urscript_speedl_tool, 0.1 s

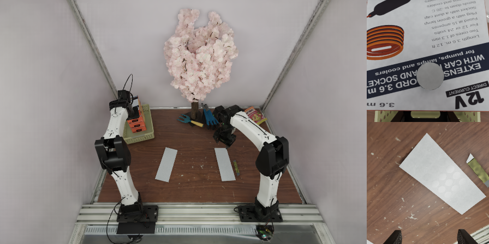R 208 736 441, 2 100 -7, 74 -6 -67, 59. L -336 689 627, -15 84 52, 96 0 27, 39. Camera 887, -2 77 64, 100 2 0

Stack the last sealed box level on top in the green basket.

speedl(in_tool([0.000, 0.000, 0.000, 0.00, 0.00, 0.00]), a=5) # right
rq_move(90) # right
speedl(in_tool([0.000, 0.000, 0.000, 0.00, 0.00, 0.00]), a=5) # left
rq_move(156) # left
